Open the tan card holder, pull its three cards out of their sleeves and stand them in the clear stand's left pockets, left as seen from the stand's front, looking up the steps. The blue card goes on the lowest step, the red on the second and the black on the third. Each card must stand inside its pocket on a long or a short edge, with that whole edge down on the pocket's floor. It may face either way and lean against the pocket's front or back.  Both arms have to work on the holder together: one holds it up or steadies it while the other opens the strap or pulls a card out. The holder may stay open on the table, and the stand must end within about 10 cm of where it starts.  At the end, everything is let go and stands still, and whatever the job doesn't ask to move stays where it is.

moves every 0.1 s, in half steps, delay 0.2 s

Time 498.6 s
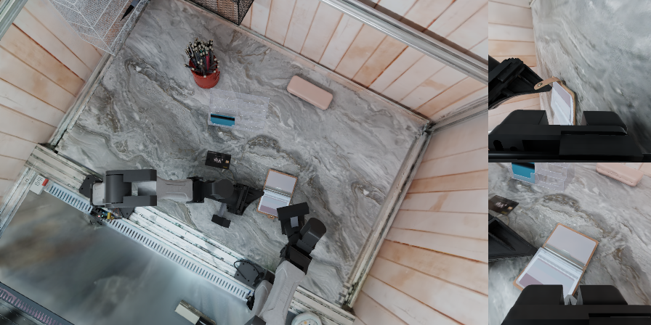C583 R536795247487569571598498519000 L516795261584547472455588515013

R491508488492502506500 L504498498498502502500
R493508488492502504500 L502500496
R493508488492504504500 L504498496498502500500
R493510488492504504500 L504498496
R491510488492502506500 L502498498
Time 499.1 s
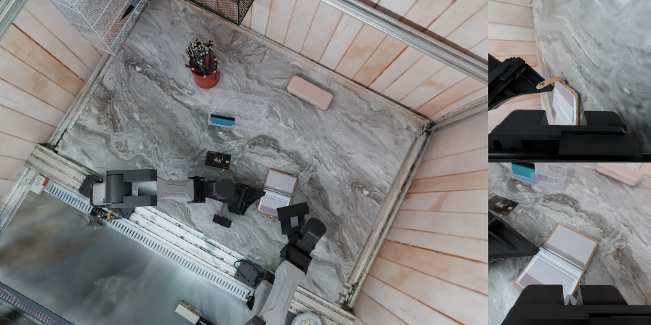C583 R536795247487569571598498519000 L517794261584547472455588515013

R491510488492502506500 L502498496
R491510488492502506500 L502498496
R493508488492502504500 L502498496
R493508488492502504500 L502498496
R493508488492502504500 L500498496
R491510488492502506500
R491510488492502506500
R491510488492502506500
R493508488492502504500
R493508488492502504500
R493508488492502504500
R491510488492502506500 L502500498500500500487
R491510488492502506500 L500502496500498502487
R496498494494502504500 L502502498
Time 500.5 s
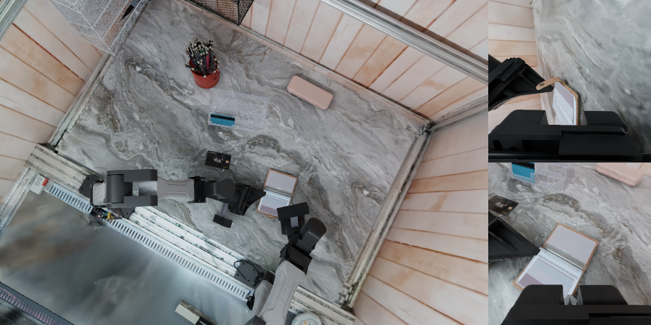C583 R536795247488569571598498519000 L517794261584547472455588515008

R502488500496502502500
R500478500
R500466500
R500466502
R500466508 L500504506
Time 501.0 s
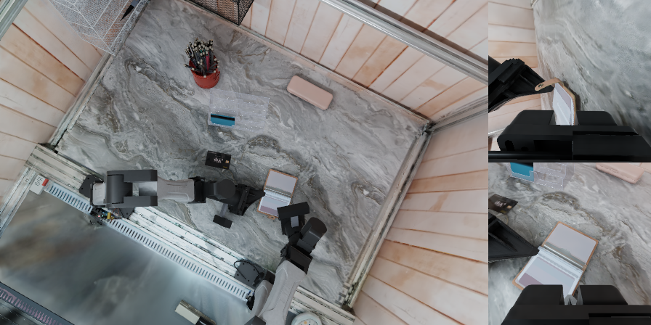C583 R536794246488571569598499518000 L517794260583547471456588515003

R498472492 L496506506492496506498
R497472480508500500500 L494508506486496509498
R497474474508498498500 L494506502482496509498
R493480474508498500500 L494506500482498509498
R491484480508494500500 L492506500484500507498
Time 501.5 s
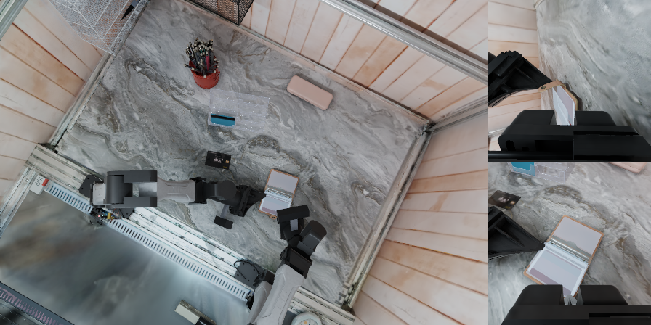C583 R535793241488574566599502516000 L518793259583546470455589511002

R494482492510494500500 L492504502488500507498
R500478508512494497500 L492502502478500509498
R503476518514494495500 L492502500468498511498
R507474522516494495500 L490500500459498514498
R507474524516496493500 L490498496455496516498
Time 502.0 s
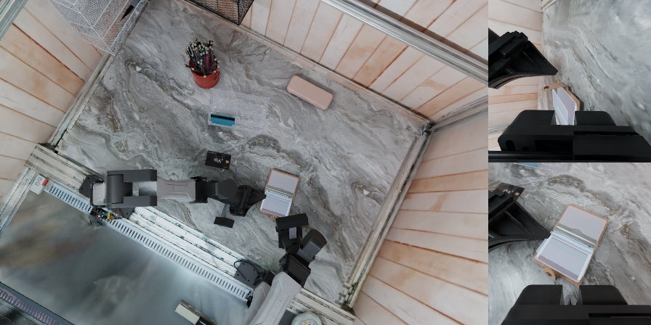C583 R532794234486576563599505516000 L518794259582545466452588502002

R509474524516496493500 L488498493453496516498
R509476524514496493500 L485498489451496516498
R509482520512498495500 L485496487451494514498
R511484518510498496500 L485494487450492510498
R511486514508500496500 L487490487450490508498
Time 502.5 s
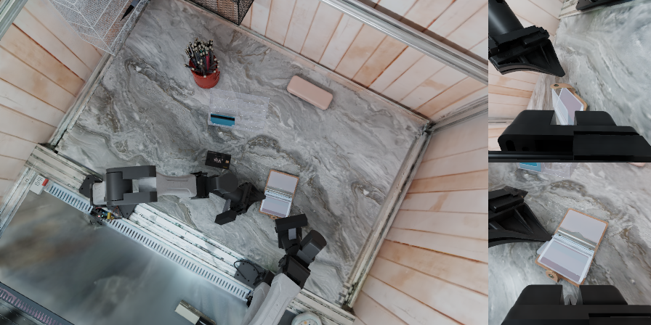C583 R532793235485574565598504517000 L517794258580541457446581477002

R508490510 L485492487450488506498
R506492506 L483498489462492504498
R506494504 L484504493476496503499
R504496502 L486508497488500503499
L488510499494500502499
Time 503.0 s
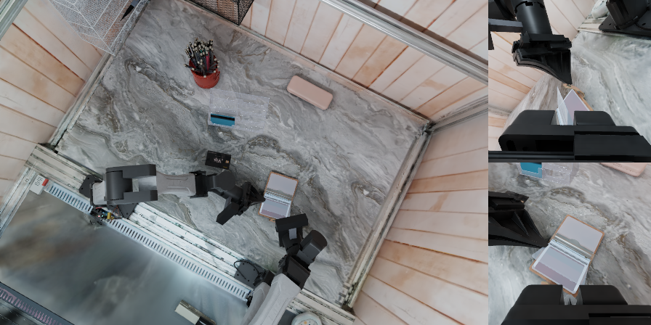C583 R533792237486572568598502518000 L517791255582532453446570453002

L486512501
L486512501
L488512503
L492510502
L496508504
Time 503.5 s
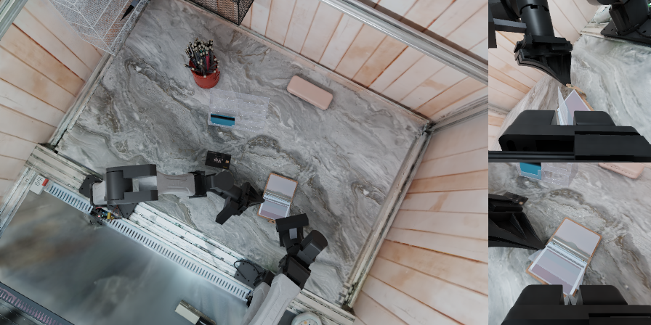C583 R533791237486572569598501518000 L516791255582530452446568450002

L496506502
L498506502
L498506502
L500504502
hold
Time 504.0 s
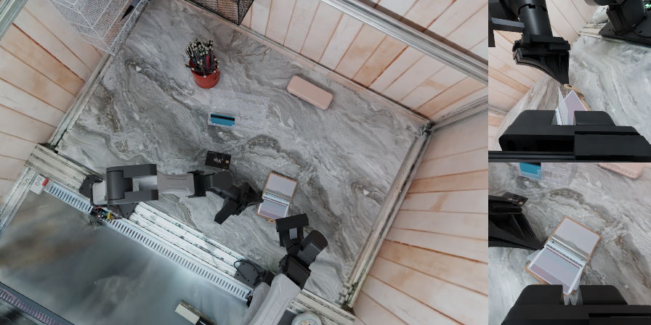C583 R533791237486572569598501518000 L515792255582531451445567450002

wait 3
R502504506500516500500
R507506512500532500500
R503512512502524498500
R496522504500512500500
R494530494498506502500
R494530492
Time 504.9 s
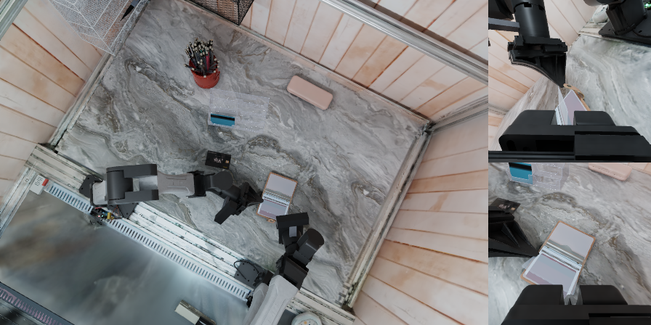C583 R534790239493571570599500510000 L515792255582531451445567450002

R492528492 L500498500
R490528490496500502500 L500498498498502500499
R489528488 L502494500480500503499
R489528484 L504492504464498504499
R489526484 L506488508450496504499
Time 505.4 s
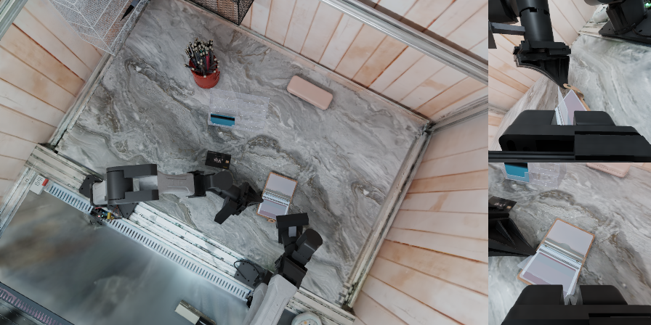C583 R534793239494571571600500509000 L515792255582531451445567450002

R491522488 L510482508444494502499
R492516490 L512474505442494501499
R492516492 L514466501440496499499
R492516492 L516462503440494499499
R492516492 L516462505442494499499
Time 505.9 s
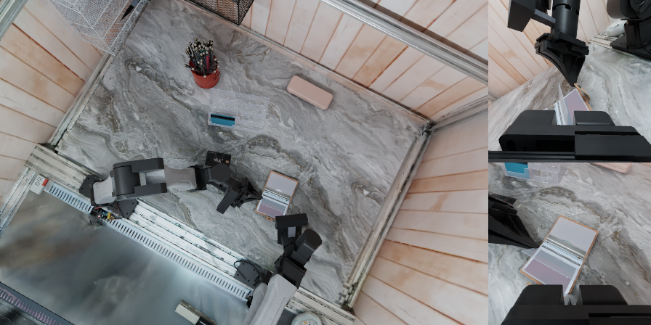C583 R534794238493571570600501509000 L515794258583522449445546430001

R492512492 L516464507444490500499
R496506496 L516466509446486500499
R498504496 L517468511450482502500
R498504498 L517470513450478504500
R498504498 L517472515452474504500
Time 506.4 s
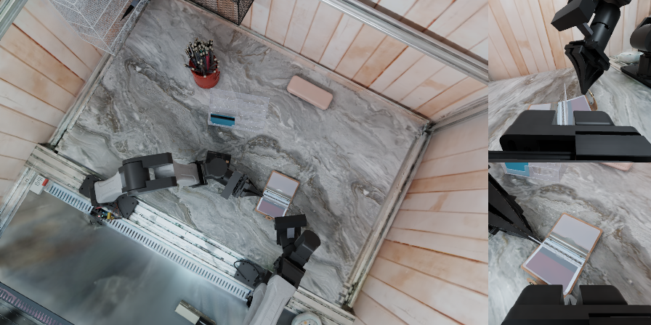C583 R533796238493571570600501509000 L516794260586510450450516415001

R498504496 L517474515452474506500
R498504496 L515480511454474508500
R498504496 L510488508454476510500
R498504496 L504494504465492518500
R498504496 L496502498473508523500
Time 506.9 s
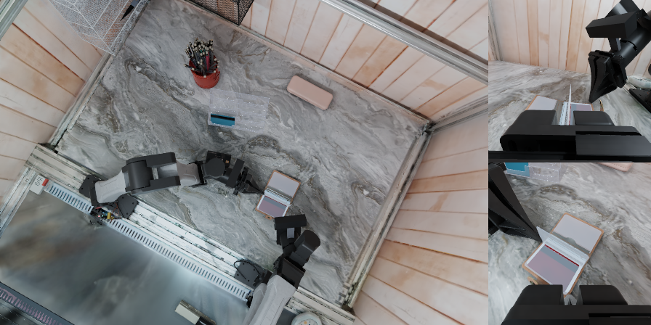C583 R533796238494571570600500509000 L517793261592506461462487408001

R498504496 L498494502475514525500
R498504496 L500484510475516525500
R498504496 L499482516473508527514
R498504496 L499478524473498527510
R498504496 L495478526473494529518
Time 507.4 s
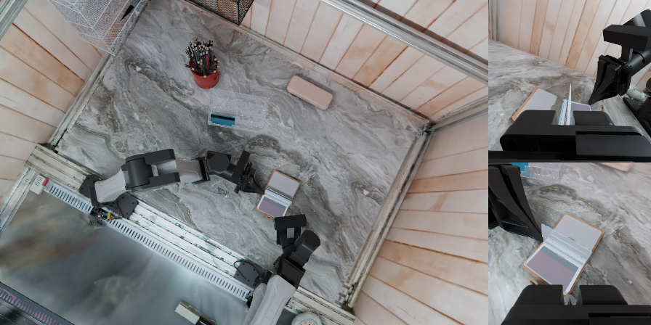C583 R533796238494571570600500509000 L517794262590510457462466414001

R498504496 L493470520473494527505
R498504496 L491464512471494525508
R498504496 L485468513471492525500
R500502498 L488468511467490527500
L492472506463488532500
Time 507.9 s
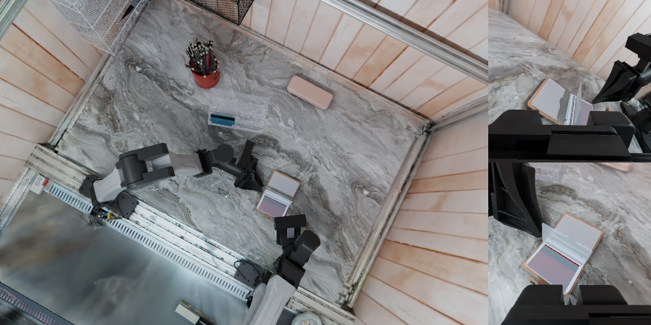C583 R533796238494571570600500509000 L515795266588521458474447419021

R504500506 L496474502459486534500
R509498516500502498500 L498476500458486536500
R511496522 L498478500458484538500
R511496526 L498482500458484542500
R513498525 L498484498460482542495
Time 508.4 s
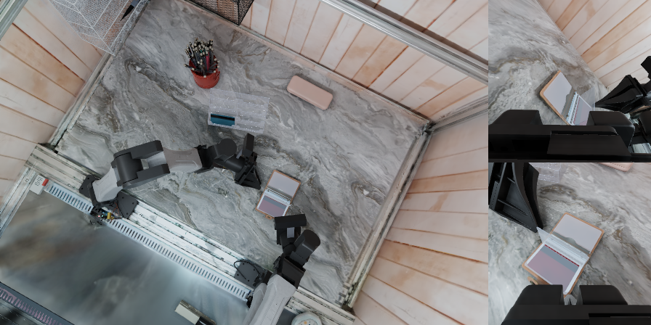C583 R533796238493571570600500509000 L514795268587530460493427432021

R513498525 L498488496460480544495
R509500520502502500500 L502486496462480542500
R507498514 L508480496464480538500
R503494514 L506482490471484529500
R503492514 L505484484479486519500
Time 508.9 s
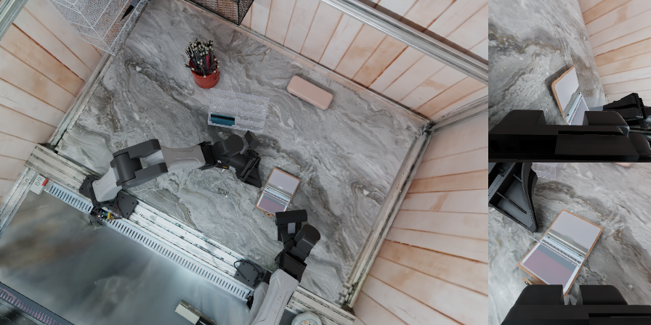C583 R534797240494573568600501508000 L514795269582543461523415453016

R503492514 L507484478484490511500
R503492514 L505484482490492506500
R503492514 L509486478494498502500
R503492514 L511488473
R503492514 L515488471
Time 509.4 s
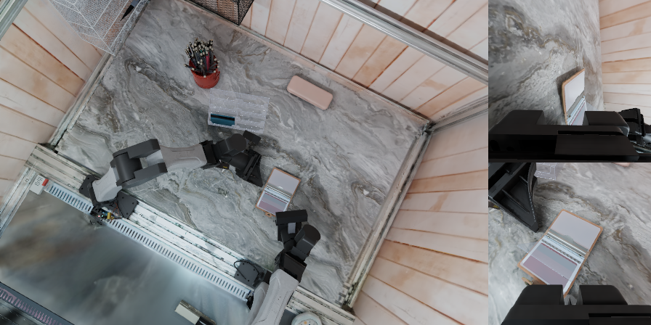C583 R534797240494573568600501508000 L515795269581547464534413464016

R503492514 L513488471
R503492514 L511488477
R503492514 L511488483
R503492514 L510488490
R503492514 L510488490
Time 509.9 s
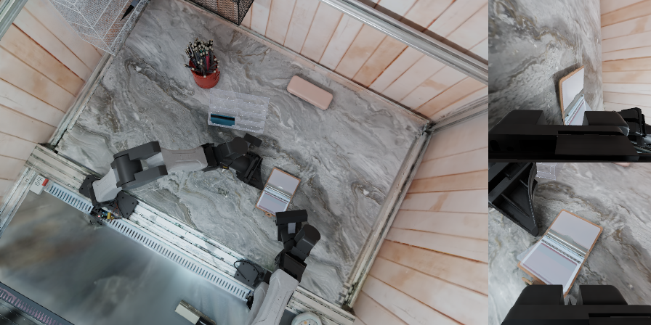C583 R534797240494573568600501508000 L515796266580547463534413464016

R503492514 L510488490
R503492514 L510488492
R503492514 L508488496
R503492514 L506490502
R503492514 L504494504
